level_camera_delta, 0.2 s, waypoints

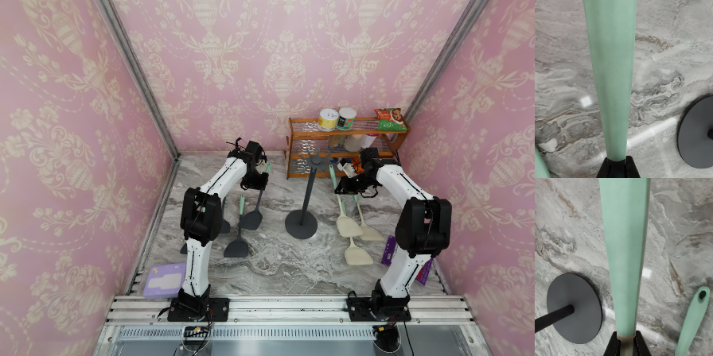R 290 755 535, -46 86 23, 88 40 25, 11. L -27 765 562, 31 93 18, 91 -24 -32, 11. Camera 877, 0 78 63, 100 1 0

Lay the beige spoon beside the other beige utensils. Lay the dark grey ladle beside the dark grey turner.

R489561502474508487489 L490556502479482523489
